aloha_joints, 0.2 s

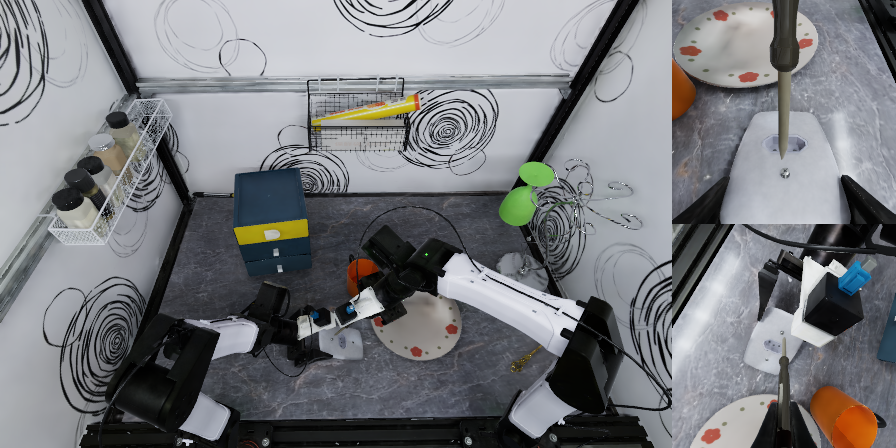R joints 47 95 81 -56 -19 -72, 216 8 183, -2 46 -89, 86 46 23, 9. L joints -21 87 26 2 48 50, 210 90 54, 6 -82 -57, -100 -8 2, 81. Camera -119 74 886, 64 -1 -77, -1 -100 1
[-0.371, 1.510, 0.445, 0.036, 0.839, 0.874, 0.87, 0.812, 1.652, 1.421, -0.986, -0.337, -1.248, 0.10]

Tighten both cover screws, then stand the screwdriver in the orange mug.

[-0.371, 1.510, 0.445, 0.036, 0.839, 0.874, 0.80, 0.821, 1.663, 1.393, -0.955, -0.332, -1.239, 0.00]
